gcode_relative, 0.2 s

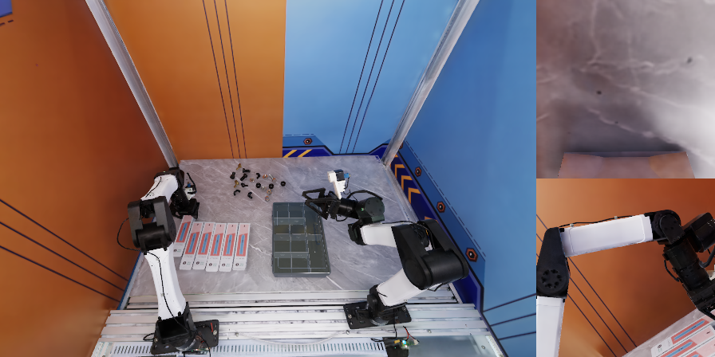R 297 -118 271, 26 95 19, 81 -11 -57, 89. L 439 357 28, -2 0 -100, -13 -99 0, 65. Camera -123 35 847, 67 -4 -74, -10 -99 -3

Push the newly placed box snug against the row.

T1 G91 G1 X0.0 Y0.0 Z0.0 A0.0 B0.0 C0.0 S89.7
T2 G91 G1 X12.2 Y-1.5 Z0.3 A0.0 B0.1 C-0.2 S66.0
